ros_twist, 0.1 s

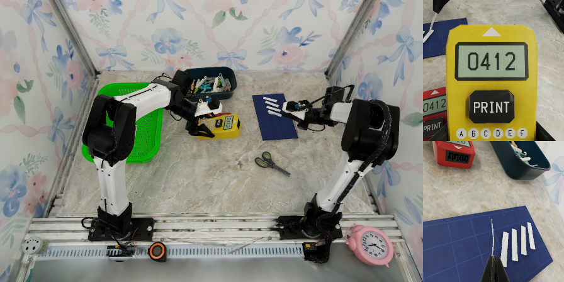R 422 -284 83, 49 69 -54, 86 -26 45, 0. L 330 9 129, -15 -78 -61, -98 18 2, 71. Camera -182 29 842, 53 -2 -84, -1 -100 1

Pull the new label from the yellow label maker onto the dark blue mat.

right_twist: {linear: {x: 0.010, y: -0.005, z: -0.107}, angular: {x: 0.00, y: 0.00, z: 0.00}}
right_gripper: {position: 0.000}
left_twist: {linear: {x: 0.000, y: 0.000, z: 0.000}, angular: {x: 0.00, y: 0.00, z: 0.00}}
left_gripper: {position: 0.060}
